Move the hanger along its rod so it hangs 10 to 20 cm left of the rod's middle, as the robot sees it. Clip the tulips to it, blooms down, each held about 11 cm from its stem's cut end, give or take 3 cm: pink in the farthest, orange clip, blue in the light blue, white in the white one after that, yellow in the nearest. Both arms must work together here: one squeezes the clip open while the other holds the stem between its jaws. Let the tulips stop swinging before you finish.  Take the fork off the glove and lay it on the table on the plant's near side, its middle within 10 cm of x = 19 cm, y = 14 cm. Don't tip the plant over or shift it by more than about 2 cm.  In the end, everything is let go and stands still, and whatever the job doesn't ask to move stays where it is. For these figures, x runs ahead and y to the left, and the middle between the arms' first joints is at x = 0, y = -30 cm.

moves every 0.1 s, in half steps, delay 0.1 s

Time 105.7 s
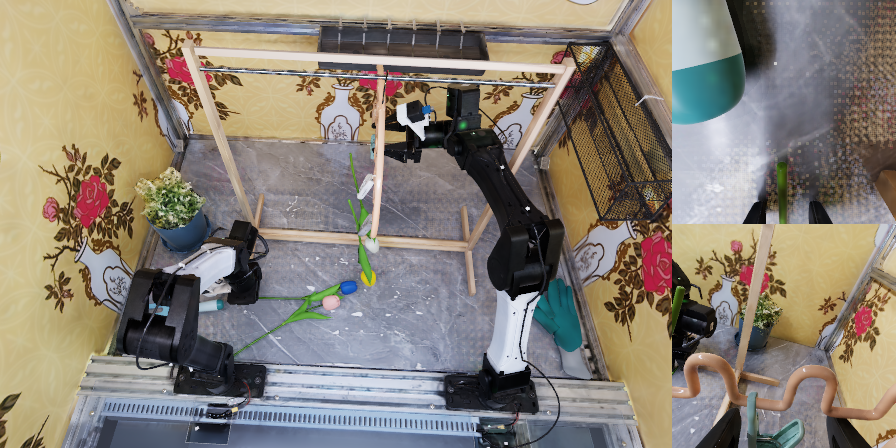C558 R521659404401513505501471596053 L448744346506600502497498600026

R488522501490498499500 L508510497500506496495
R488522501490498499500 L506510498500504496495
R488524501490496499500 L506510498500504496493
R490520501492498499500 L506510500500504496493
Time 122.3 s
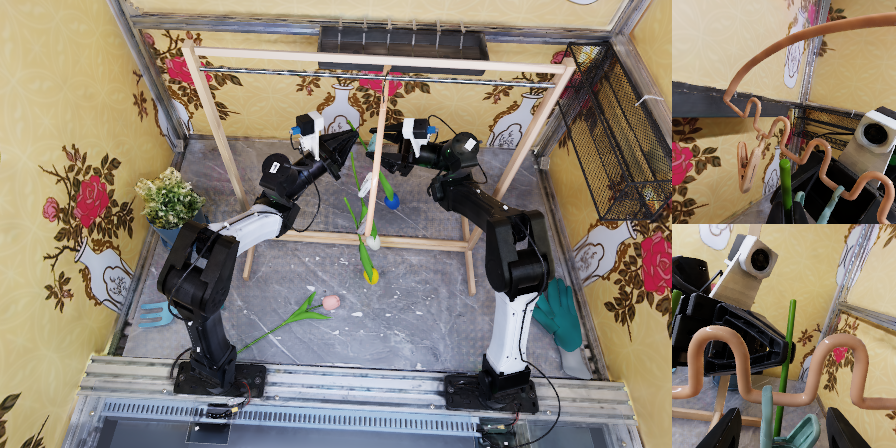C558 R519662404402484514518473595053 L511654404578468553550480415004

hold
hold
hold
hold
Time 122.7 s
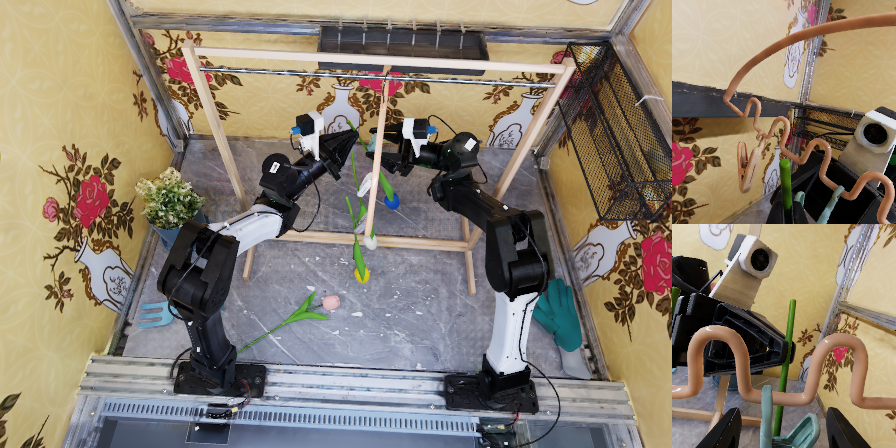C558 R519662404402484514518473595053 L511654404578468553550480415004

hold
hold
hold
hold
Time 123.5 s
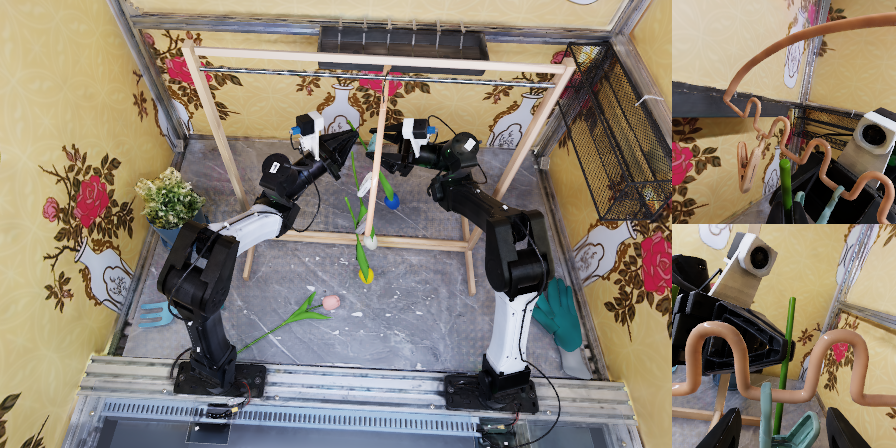C558 R519662404402484514518473595053 L511654404578468553550480415004

hold
hold
hold
hold
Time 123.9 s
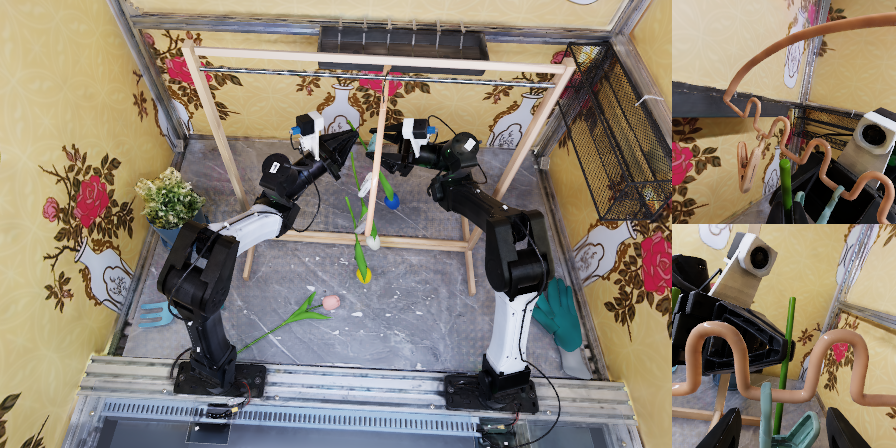C558 R519662404402484514518473595053 L511654404578468553550480415004

hold
hold
hold
hold
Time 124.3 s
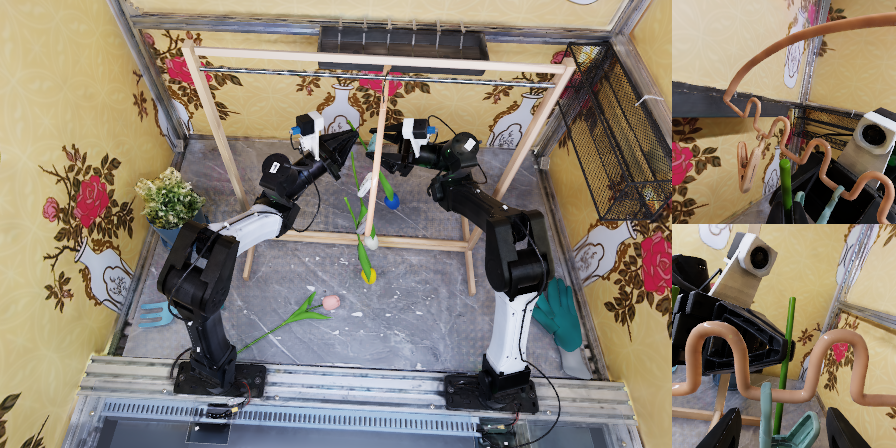C558 R519662404402484514518473595053 L511654404578468553550480415004

hold
hold
hold
hold
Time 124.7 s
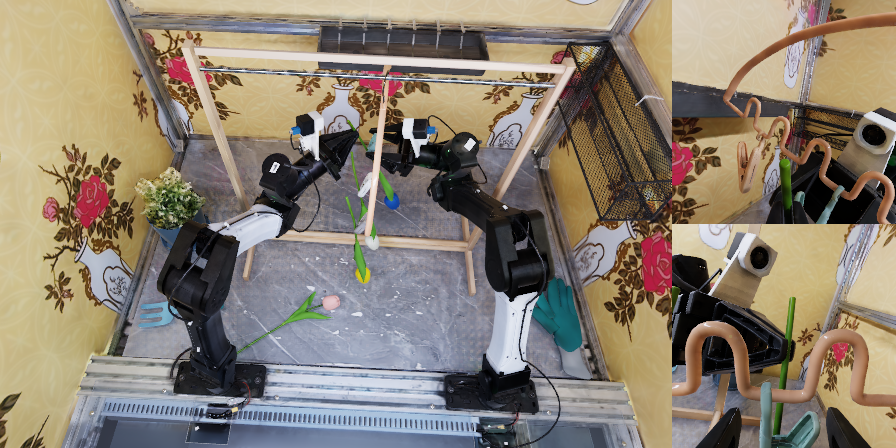C558 R519662404402484514518473595053 L511654404578468553550480415004

hold
hold
hold
hold
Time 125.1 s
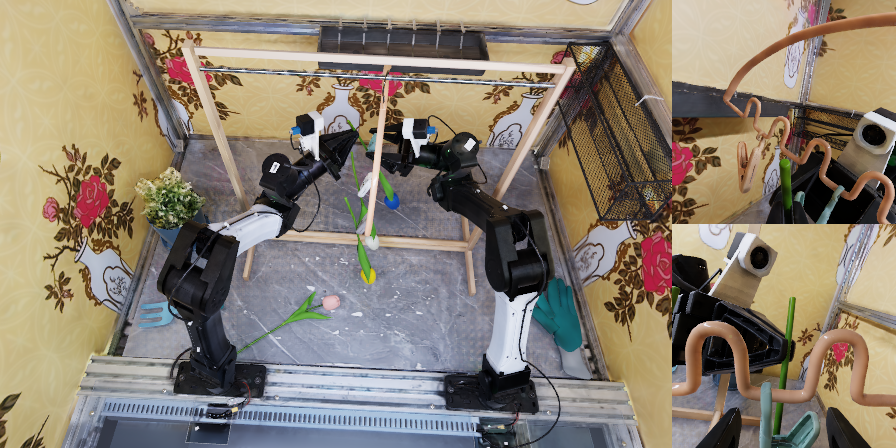C558 R519662404402484514518473595053 L511654404578468553550480415004

hold
hold
hold
hold
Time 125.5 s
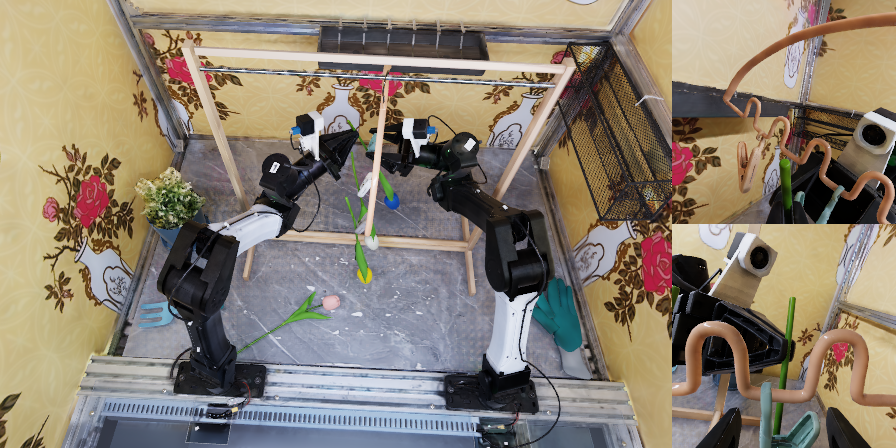C558 R519662404402484514518473595053 L511654404578468553550480415004

hold
hold
hold
hold
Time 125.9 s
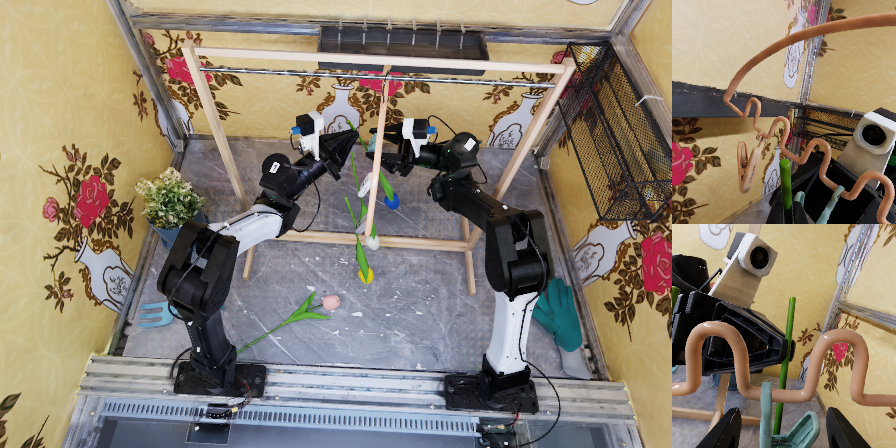C558 R519662404402484514518473595053 L511654404578468553550480415004

hold
hold
hold
hold
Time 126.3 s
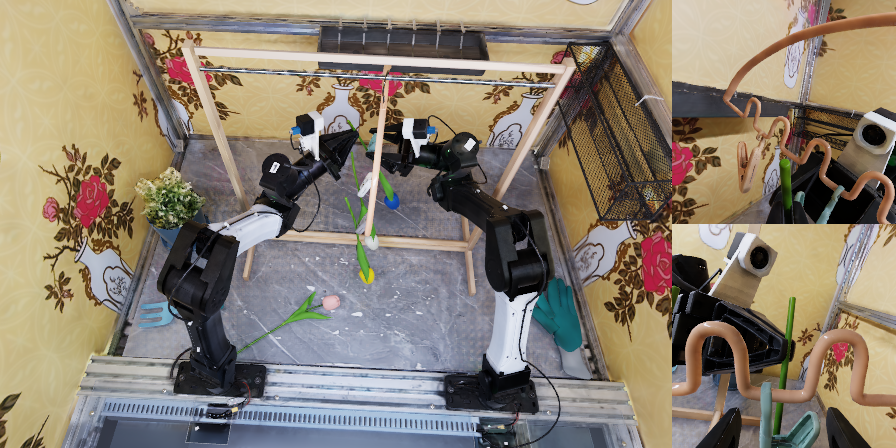C558 R519662404402484514518473595053 L511654404578468553550480415004

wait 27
R526506496497512492500 L500500500500502500514
R552512495495526484500 L500500500500500500506
R572512493495538478500 L500500500500500498518
R578490493501544478500 L502498500502500498513
R554488503501546482500 L477508485500500498510
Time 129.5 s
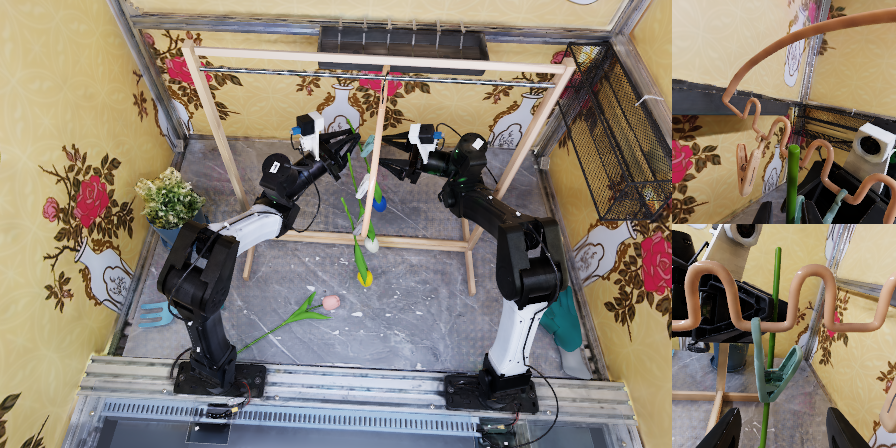C558 R527667404404493526527478594053 L511654404579469553549480415021

R533508514495546484500 L454520469496500498500
R515520519493536488500 L456516467
R514522523491538489500 L460508471488502497506
R509512521493540486500 L472512474476504496506
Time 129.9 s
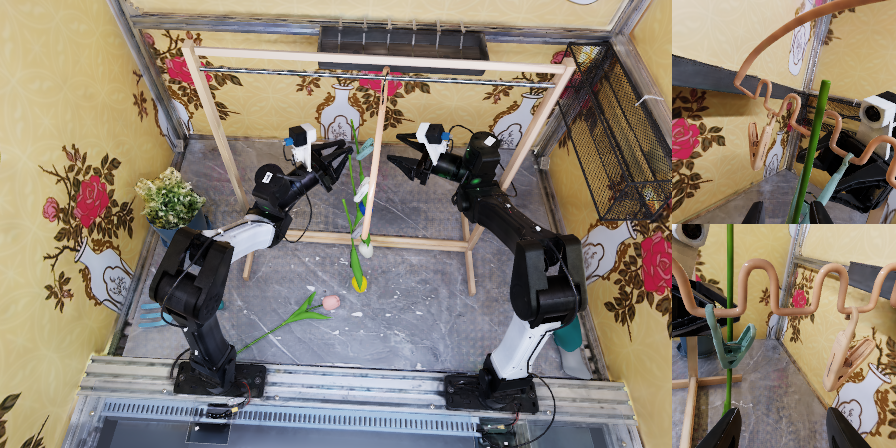C558 R533669407412502547546480587053 L505660400578473556550476417029

R511500519495544484500 L478532473460504497507
R515488519497546482500 L480548477450504497500
R522468533499544478500 L483558481444502498500
R527450544498538476500 L483564481442500498500
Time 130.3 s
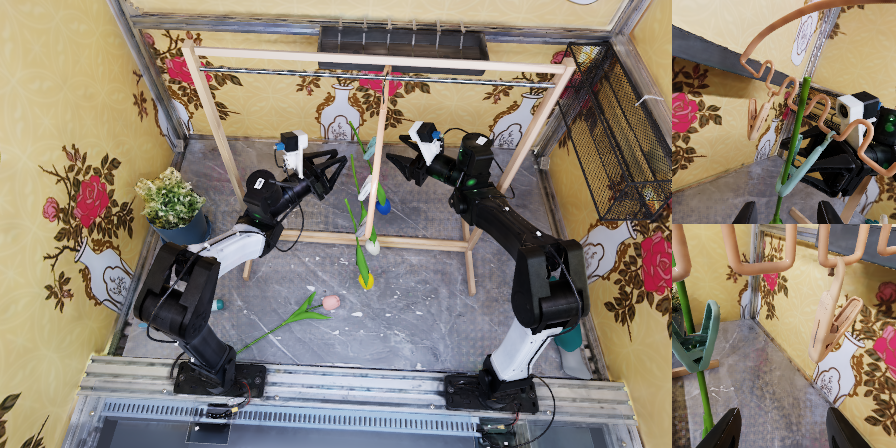C558 R535673412424513564561482577053 L502665395580483558548459422035

R519420553509518481500 L483562483446498497500
R507412554515500489500 L485556483450498497500
R499436552514486493500 L485550485454498499500
R498478532504486494500 L485552481452496497500
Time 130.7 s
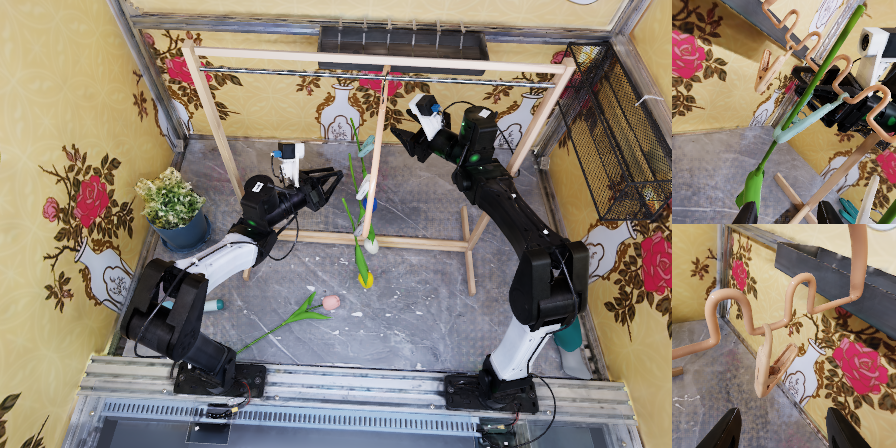C558 R537658422429512569565473571053 L501673390580498560547441434035

R497496508500488496500 L482556475448494497500
R491496491502490496500 L480562469444492498500
R491484489506492498500 L480564467442490498500
R491480491508494499500 L480566463442490498500
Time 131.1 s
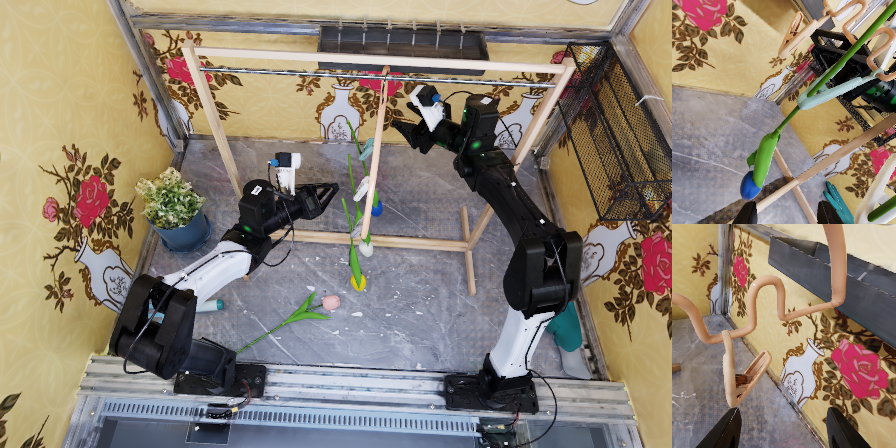C558 R537660424428516567563474574053 L498679386579510560548428449035

R493478492508494499500 L479568461440488500500
R494478494508496499500 L479570459440486500500
R496480494508498499500 L479568457440486500500
R498486496 L477570453440484500500
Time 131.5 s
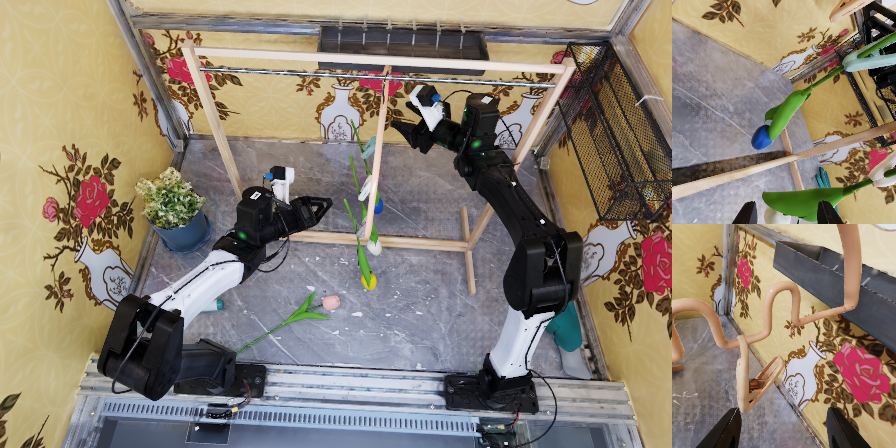C558 R537659423426515566561473574053 L495687379576526559549417473035

R500492496 L475570454440482500500
R500492498 L473570452440480502500
R500492498 L471568452440480502500
R500492498 L469566452442478502500
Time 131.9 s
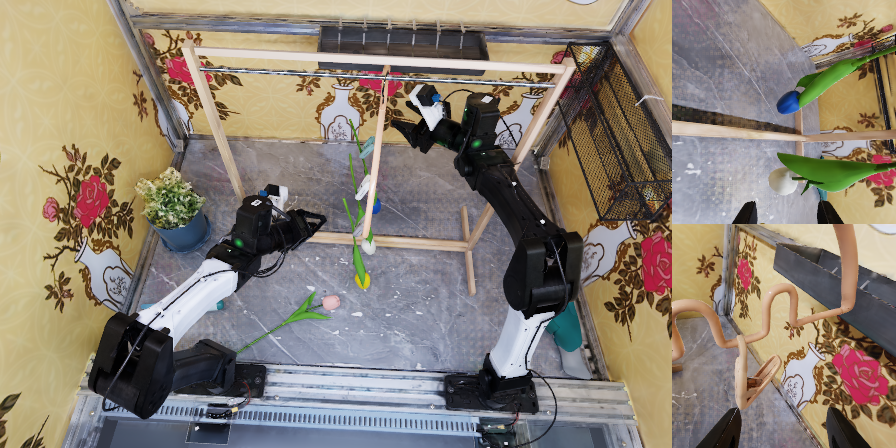C558 R537659423426515566561472574053 L491695372572542555550413500035

R502492498 L467566450442476504500
R502494498 L463566448442474504500
R502496498 L461564448444472506500
R500496496 L458564447444470506500
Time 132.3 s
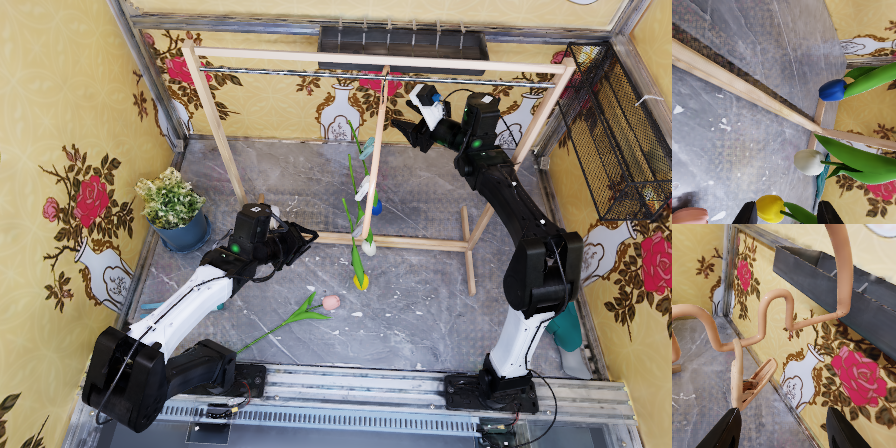C558 R537658423426514566561471574053 L486704363566557549549418531035

R500498498 L456562445444470508500
R502498498 L456562443444468508500
L454560443445468510500
L452560441446466509500
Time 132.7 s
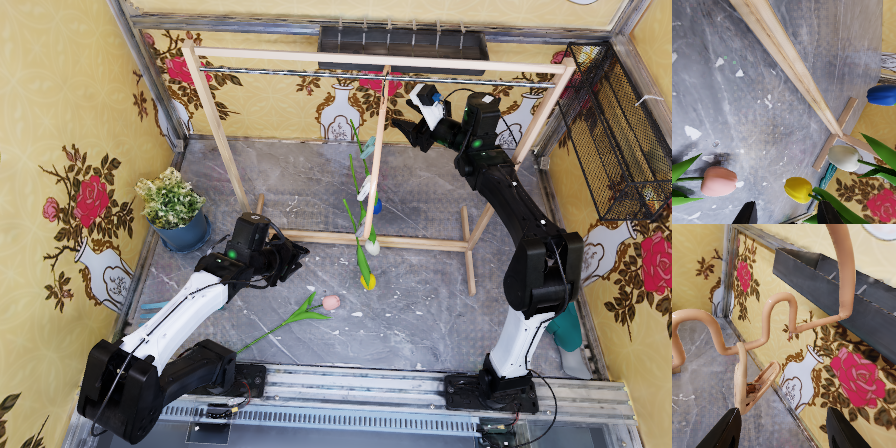C558 R537658423426513566561471574053 L481710356559568542545428553035

L450560439447464511500
R500504500 L448558437447464513500
R500504500 L446556437447462515500
L444554435449460515500
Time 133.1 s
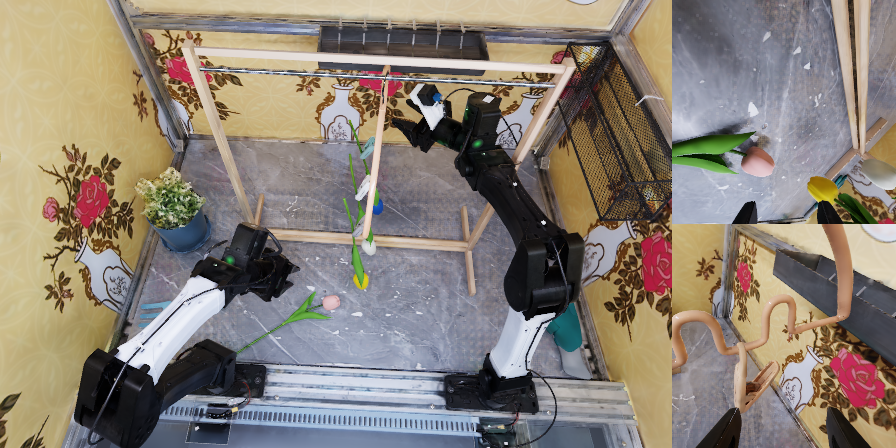C558 R537657423426513566561471574053 L476716348551579533539444573035

L443554431449460517500
L441552430449460519500
L441550428449460521500
L441546430453460521500
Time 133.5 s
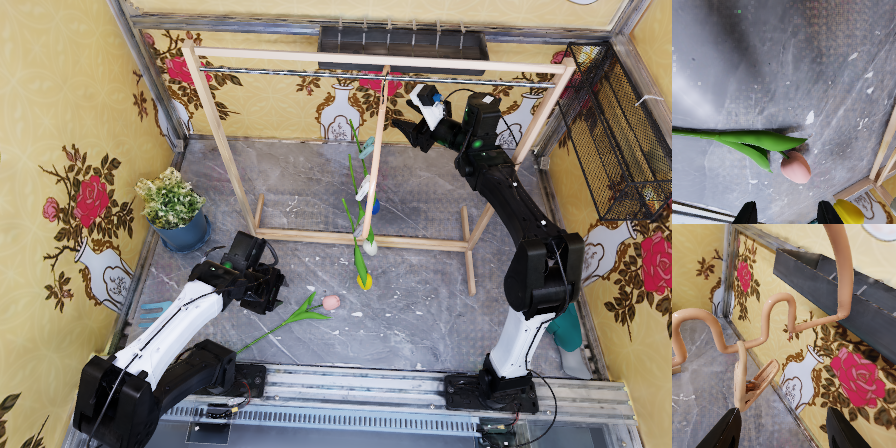C558 R537657423426513566561471574053 L469722339541588523528464589035

L446538433457464521500
L452532441463468518500
L465524456471478516500
L467522462475480514500
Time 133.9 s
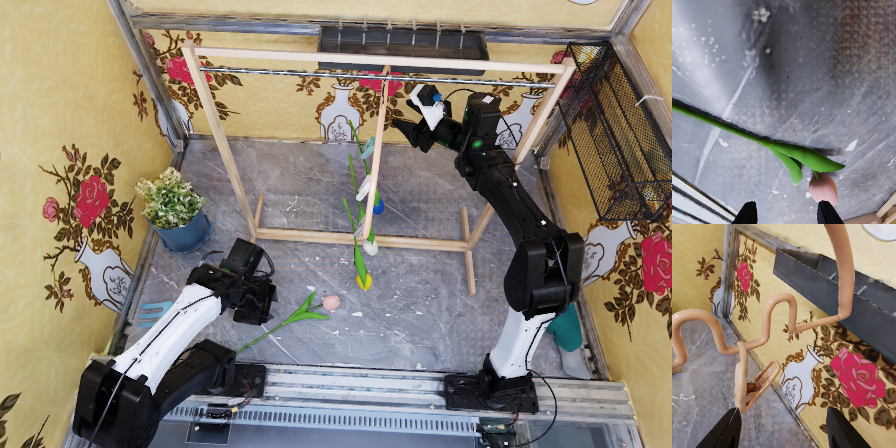C558 R537657423426513566561471574053 L463727331532594513515481597035

L470518464477482514500
L470518464479484513500
L472518466479484513500
L474516468481486513500
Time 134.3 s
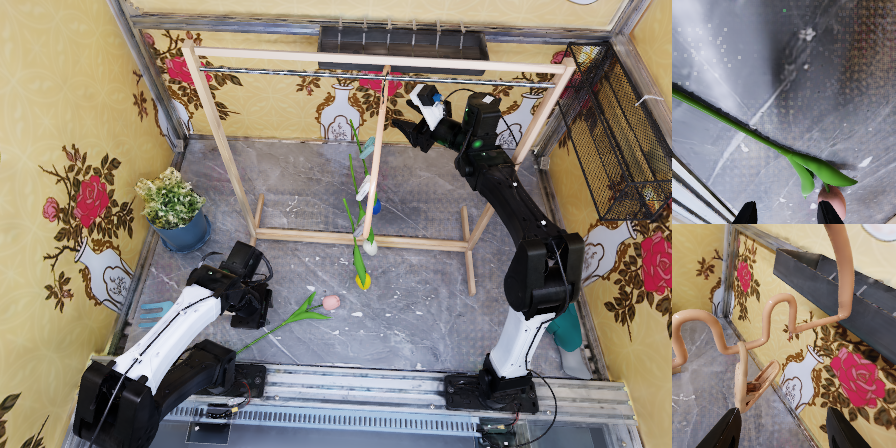C558 R537657423426513566561471574053 L461728329529595509511487599035

L474516468481486513500
L474516468481486513500
L476514469481488511500
L478512475485490511500
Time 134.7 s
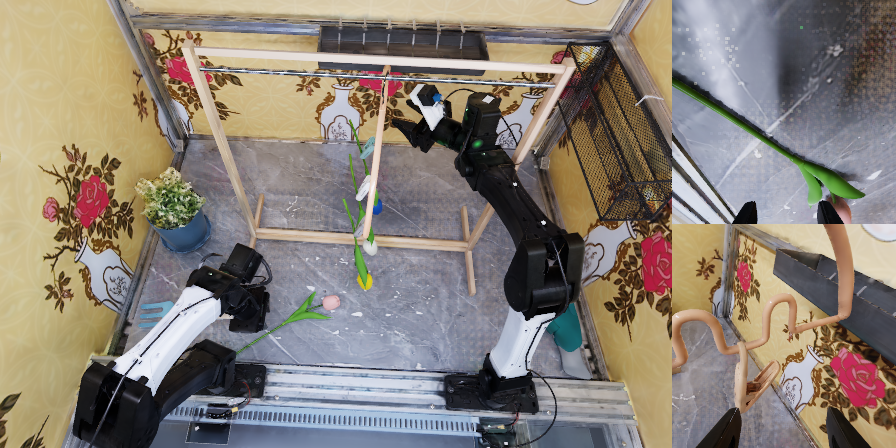C558 R537657423426513566561471574053 L460729327527596506506492599035

L483510479487492509500
L483508481487494509500
L485508481489494509500
L485508481489496509500
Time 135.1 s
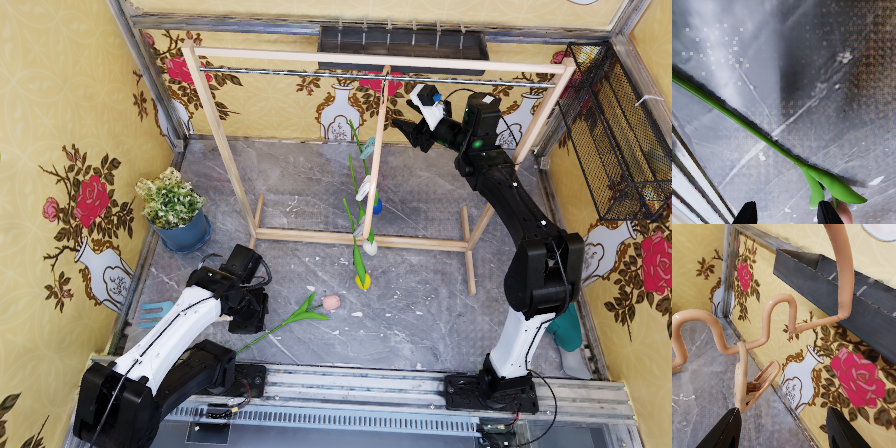C558 R537657423426513566561471574053 L459730326526597505505493600035

L487506485490496507500
L491504489492498505500
L496502494
L498502496
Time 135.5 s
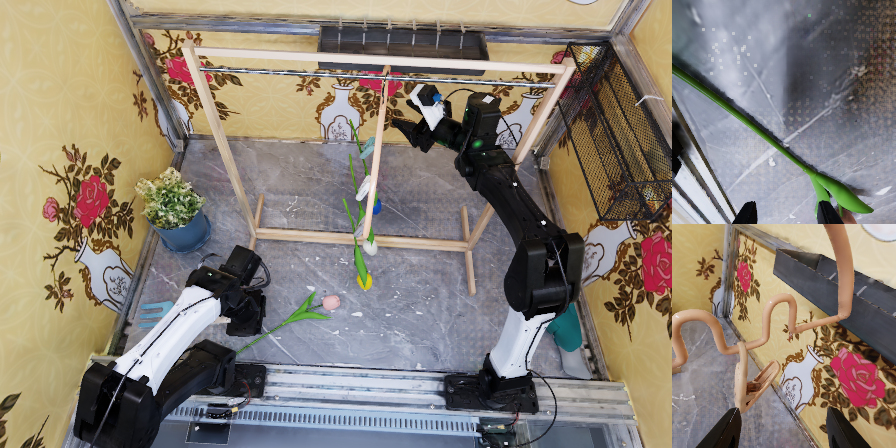C558 R537657423426513566561471574053 L458730324523597502503497600035

hold
hold
hold
hold
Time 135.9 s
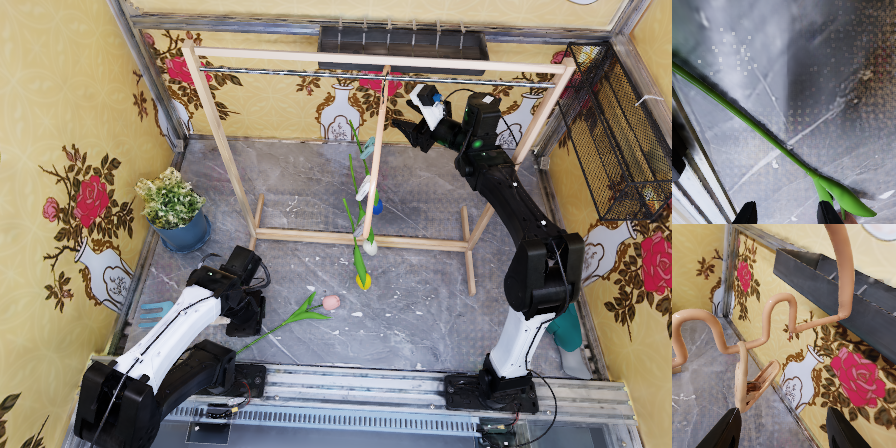C558 R537658423426514566561471574053 L457730324523597501503498600035

hold
hold
hold
hold
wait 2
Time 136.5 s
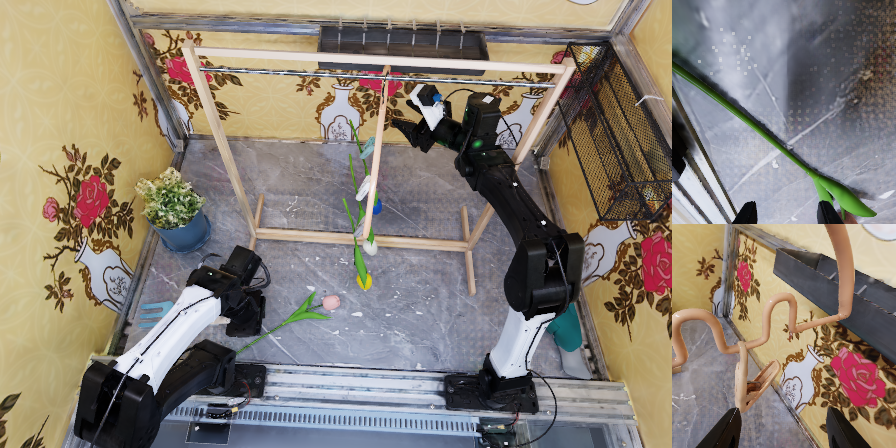C558 R537658423426514566561471574053 L457730324523597501503498600035

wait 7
R498502502500494500500 L493526488
R494502502500488500500 L488552477
R490502503500486500500 L486562471500498500500
R486502505500480500500 L493546484
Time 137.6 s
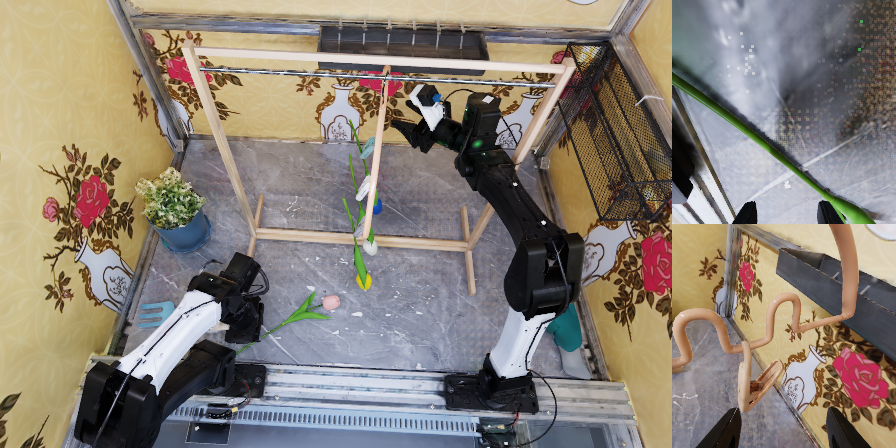C558 R536657422425514565559471575053 L455736320521598498501501600035

R487506509500478500500 L502532500508502497500
R485518513498476500500 L505522508508502497500
R485530515496474498500 L505518510506502498500
R483532513496472498500 L505512510
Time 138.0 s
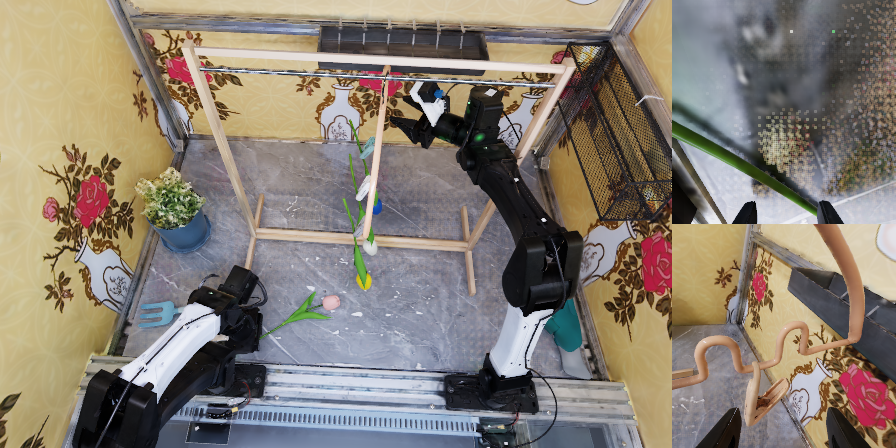C558 R534654422419512558553469579053 L455742318522598500501499600035

R485528511496472498500 L505508508
R485526509496472500500 L501504512502500500495
R484524507496472500500 L497502514502498500495
R485526509496472500500 L492502527502496502493
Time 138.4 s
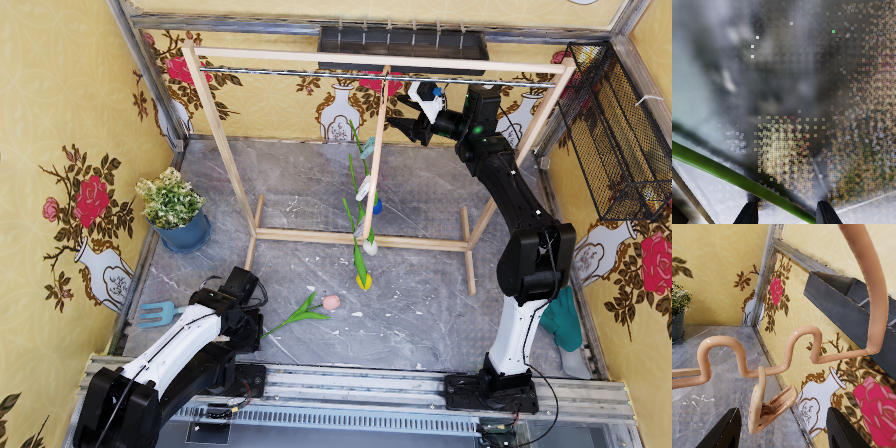C558 R532655422412511547541469585053 L455743318523597501500499600031

R485530509496472498500 L484502537504494504493
R485530509494474498500 L477502548505490508493
R482532507494474498500 L469502554507488510493
R477534510492474499500 L464502556509486513493
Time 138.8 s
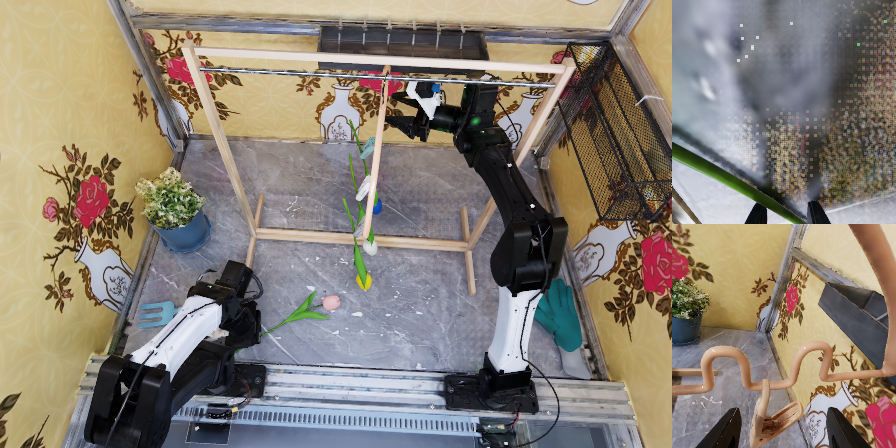C558 R530654423408511538533467589053 L454743322524597500494502600023

R471534510492474499500 L460502561509484515493
R465536510492474499500 L453502555509482515493
R461538511490474499500 L447502550509480515494
R466540504488480499500 L456502537509486513500
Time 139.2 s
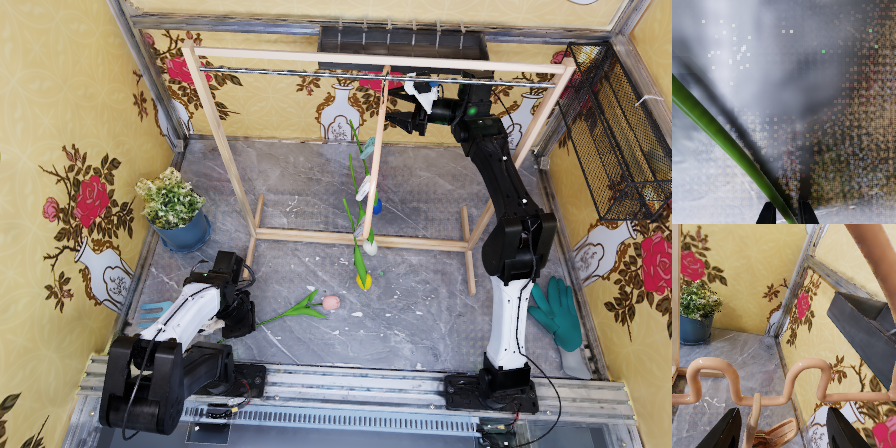C558 R527654425405511529524465591053 L449743328522597502482502598012

R474542500488486499500 L458502525507488516500
R484544497486490499500 L457502517505488516500
R490538503490492501500 L455502513503486514500
R490536503490494501500 L462502508501490512500
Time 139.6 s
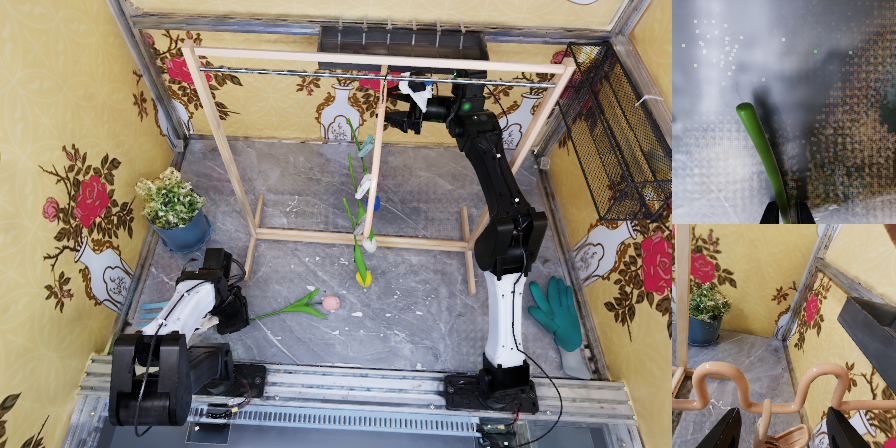C558 R525654425404512525519466592053 L445743331520598506472500596010

R490536505490494501500 L468502502501496510500
R492534507492494501500 L472502498499500510500
R492526505494496500500 L470502496499502510500
R494514502 L472502494499504508500
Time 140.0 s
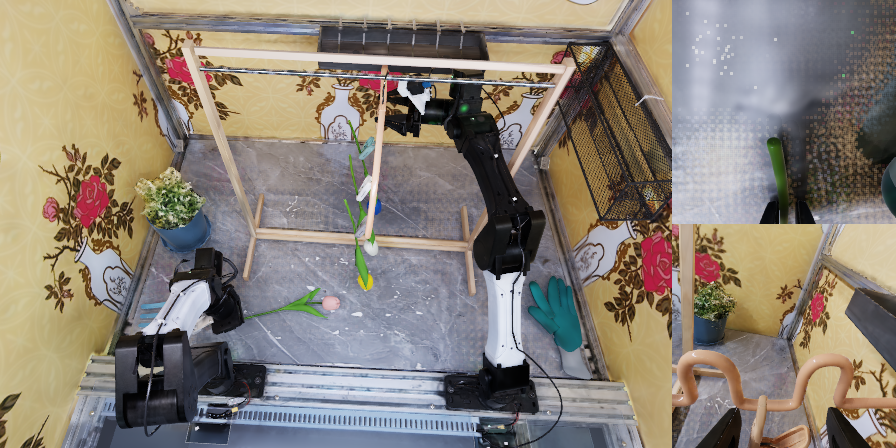C558 R524658425403512522517469594053 L441743332518598508467499594010

L471502492499504508500
R500492498 L479502491499506508500
R502494500 L485502491496506506500
R502494500 L491502491496506506500
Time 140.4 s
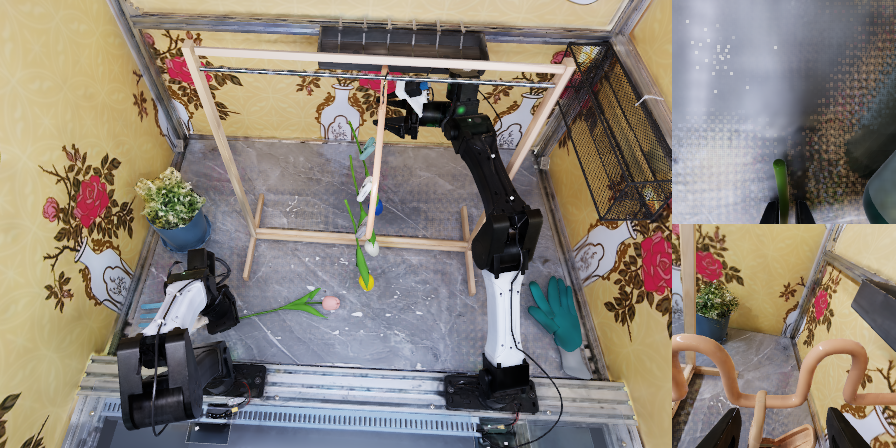C558 R523660425403512521517471594053 L438743332517598509467497594010

R502494500 L491502491496504506500
R502494500 L491502491496504506500
R502494500 L491502491496504506500
R502494500 L493502492496504506500
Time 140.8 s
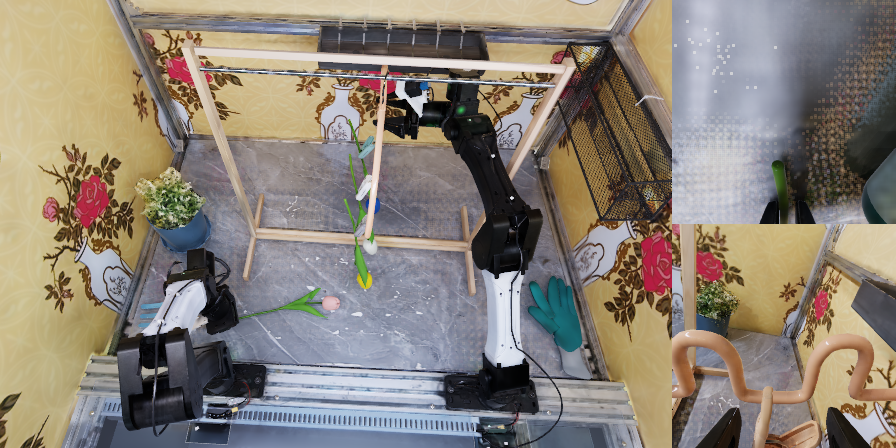C558 R523660425403512521517471594053 L438743332516598509468497595010

R502494500 L493502492496502504500
R502494500 L495502492
R502494500 L495502492
R502494500 L496502494
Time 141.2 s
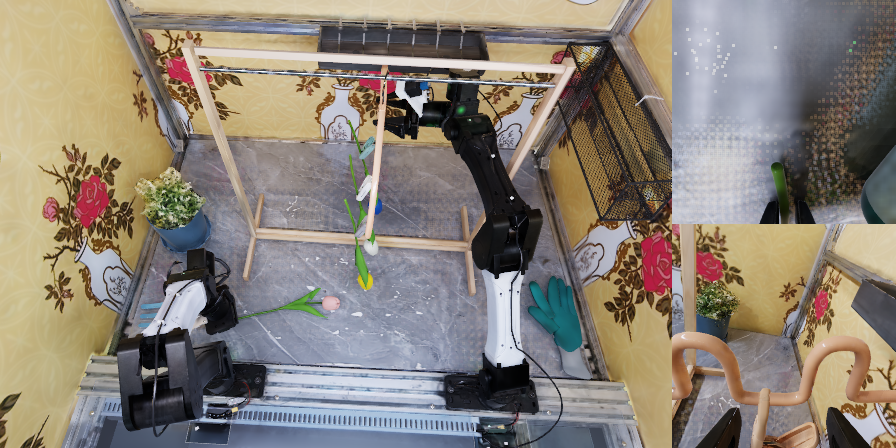C558 R523660425403512521517471594053 L437743331516598508469497595010

R502494500 L498502494
R502496500 L498502496
R502494500 L500502496
R500496500 L500502496
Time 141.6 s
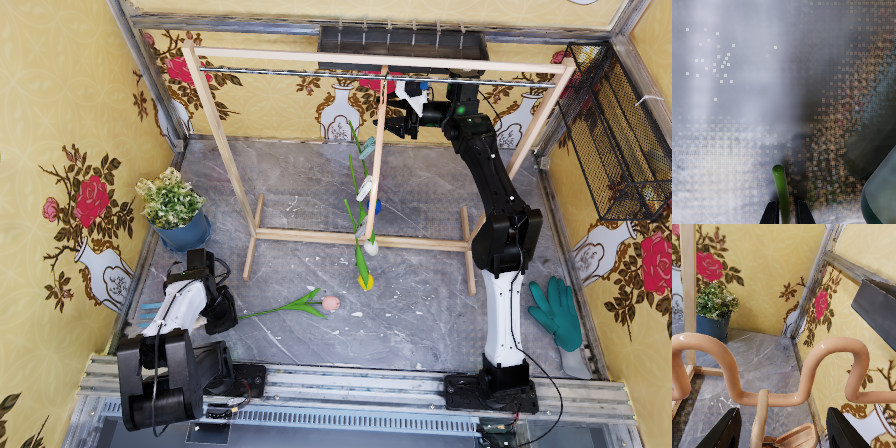C558 R523659425403512521517471594053 L437743331515599508469497595010

R500496500
R500496500
R500496500
hold
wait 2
